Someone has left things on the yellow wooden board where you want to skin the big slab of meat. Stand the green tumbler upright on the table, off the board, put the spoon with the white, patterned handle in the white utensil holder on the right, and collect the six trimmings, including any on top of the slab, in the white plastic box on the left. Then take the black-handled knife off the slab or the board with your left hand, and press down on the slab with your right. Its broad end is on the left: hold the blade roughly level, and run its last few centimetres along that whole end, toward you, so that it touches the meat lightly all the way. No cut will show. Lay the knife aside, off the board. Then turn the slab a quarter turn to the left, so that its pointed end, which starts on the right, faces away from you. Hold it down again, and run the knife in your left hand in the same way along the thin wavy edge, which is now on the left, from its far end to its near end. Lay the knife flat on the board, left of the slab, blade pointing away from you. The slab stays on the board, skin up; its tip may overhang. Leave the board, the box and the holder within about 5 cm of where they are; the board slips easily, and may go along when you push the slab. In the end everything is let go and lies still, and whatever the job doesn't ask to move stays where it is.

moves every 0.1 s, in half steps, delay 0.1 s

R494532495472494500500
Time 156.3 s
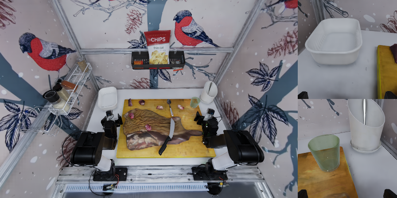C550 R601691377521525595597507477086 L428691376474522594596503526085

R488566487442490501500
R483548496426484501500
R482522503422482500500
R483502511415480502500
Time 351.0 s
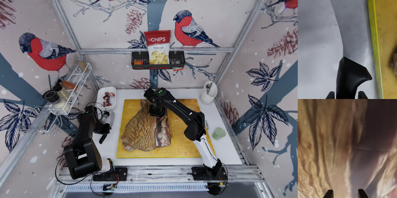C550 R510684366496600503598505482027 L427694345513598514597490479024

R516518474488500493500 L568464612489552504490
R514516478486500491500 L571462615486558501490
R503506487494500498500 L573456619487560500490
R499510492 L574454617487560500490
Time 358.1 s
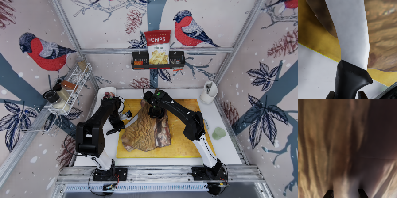C550 R511690365498600500598502481027 L445694346503599485561487422024

R504530493492500494500 L450508435480510517490
R505530494492500494500 L450508435480510517490
R505530494492500494500 L452508433480510517490
R504530493491500495500 L451506430479512516490
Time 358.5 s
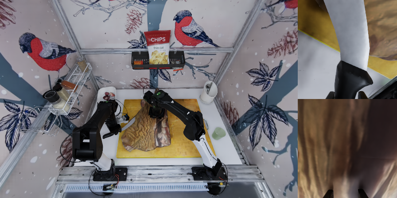C550 R511690365498600500598502481027 L440695339500599484561487422024

R504530493491500495500 L453506429477512518490
R504530493491500495500 L452506426477512518490
R504530493491500495500 L455506423477512518490
R504530493491500495500 L456506421476512516490
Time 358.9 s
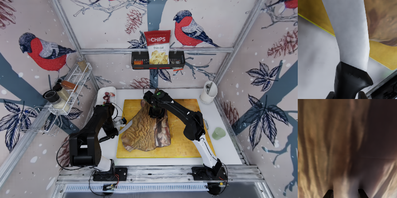C550 R511690365498600500598502481027 L435695333497599484561489421024

R505530494492500494500 L461504422476512516490
R505530494492500494500 L466504422474512515490
R505530494492500494500 L469504419474512515490
R504530493491500495500 L471504416474512515490
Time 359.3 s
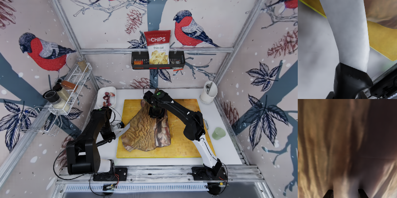C550 R511690365498600500598502481027 L432696327494598483561490421024

R504530493491500495500 L466504419472516515490
R504530493491500495500 L461502425472522515490
R504530493491500495500 L453502429472528515490
R505530494492500494500 L449502431472532515490
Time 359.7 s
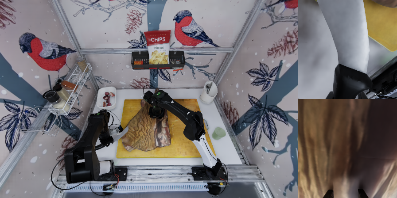C550 R511690365498600500598502481027 L429697321490598483558492419024

R505530494492500494500 L446502431472534515490
R504530493492500494500 L445500435472534515490
R504530493491500495500 L448500438472536515490
R504530493491500495500 L450500442472536515490
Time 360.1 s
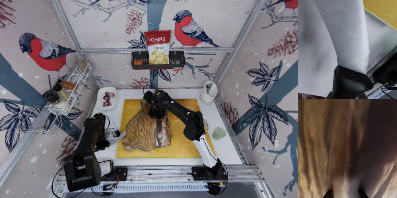C550 R511690365498600500598502481027 L422697315485597482550492414024

R504530493491500495500 L461500447473538514490
R504530493491500495500 L465500445472538515490
R505530494492500494500 L474498441470538514490
R505530494492500494500 L480498436467538514490
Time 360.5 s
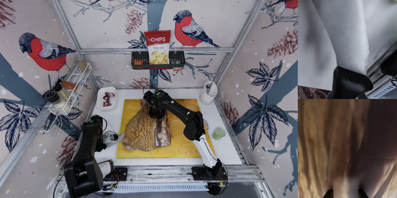C550 R511690365498600500598502481027 L418697314478597488541498409024

R505530494492500494500 L485498437464530512490
R504530493491500495500 L489500441462524508490
R504530493491500495500 L489502444461520506490
R504530493491500495500 L491502445461516506490
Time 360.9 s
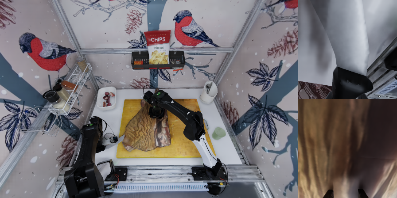C550 R511690365498600500598502481027 L417697313475596490536499407024

R504530493491500495500 L491502445462516505490
R504530493492500494500 L491502445464514506490
R505530494492500494500 L493500447466514506490
R505530494492500494500 L494500448466512506490
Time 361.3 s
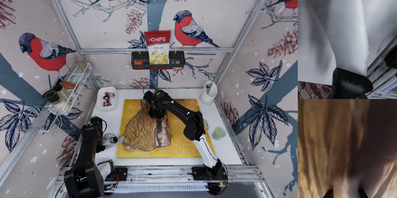C550 R511690365498600500598502481027 L417697313474596489534498406024

R504530493491500495500 L494498451469510505490
R504530493491500495500 L496496455473508504490
R504530493491500495500 L498494459477506502490
R504530493491500495500 L500494466483504501490
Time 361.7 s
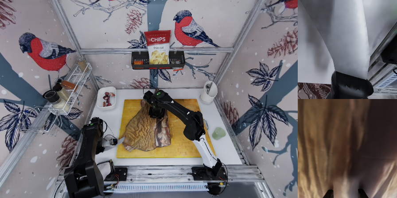C550 R511690365498600500598502481027 L416697309471594482530491405025

R504530493492500494500 L502496476487502500490
R505530494492500494500 L502498488
R504530493492500494500
R504530493491500495500 L502500507504496501490
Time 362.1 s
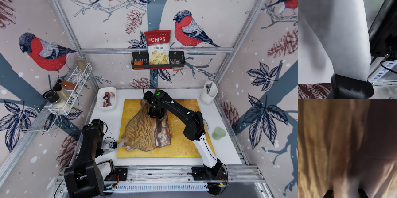C550 R511690365498600500598502481027 L416697305471592474528482406025

R504530493491500495500 L500500513509496502490
R504530493491500495500 L500502516510494501490
R504530493491500495500 L500502516510494501490
R504530493492500494500 L500502516510494501490
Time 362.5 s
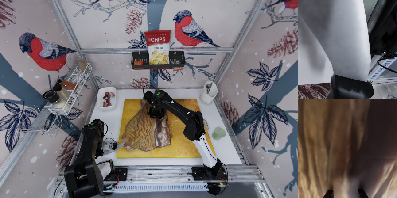C550 R511690365498600500598502481027 L416697304470592473527481406025

R504530493492500494500 L500502516510494501490
R504530493492500494500 L501502514510494501490
R504530493491500495500 L501502514510494501490
R504512493494500498500 L505482507504492498490
R505494491497500500500 L508460499500492497490
R503464497503500505500 L511438517504486498490
R500432500510498513500 L512424542514482499490
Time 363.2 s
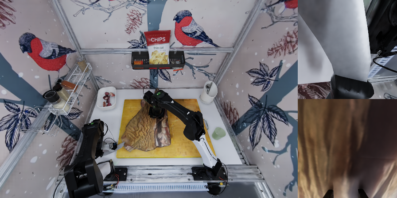C550 R511690365498600500598502481027 L417694303471591470529478407025

R495394509521496525500 L525446579526466501490
R493358518533494535500 L538474600534452500490
R520340520541492542500 L558502624537442497490
R551344517544492544500 L570514640538434495490
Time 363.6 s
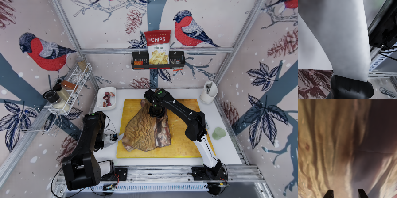C550 R510680365489599507598512484027 L420687315471591471543485411025

R585376511537494537500 L579518658538428495490
R593400510533494533500 L585520666538422495490
R581424506526498525500 L588520666535418493490
R574440496521500518500 L589518661532416493490
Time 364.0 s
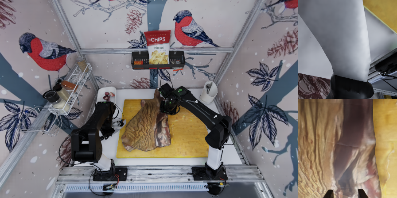C550 R528669364479596517596524484027 L430691337476593471567495426025

R541448498517500514500 L587516657529418493490
R517454501515496513500 L587514651525420492490
R498458506515496510500 L586514643521426491490
R496462505514496509500 L581512636516430490490
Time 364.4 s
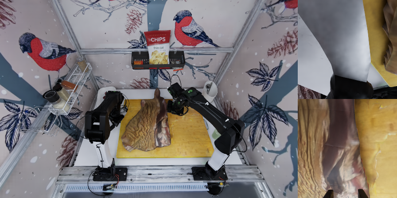C550 R533667364477595520595527483027 L440695361484595474588503453025

R499462504514496509500 L572516626517440489490
R500462503514496509500 L561518617519450487490
R499464502512498507500 L546532585517470489490
R502472501508498506500 L533542567517486489490
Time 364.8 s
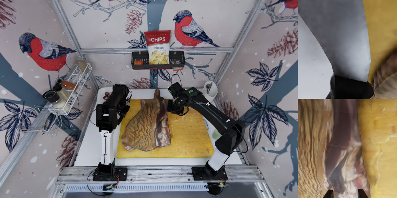C550 R533664364474594523594530485027 L448701380489597478596505474025

R500488503 L526542540512494489490
R499498504 L521540534512496489490
L519536527512496489490
L519532524512496489490
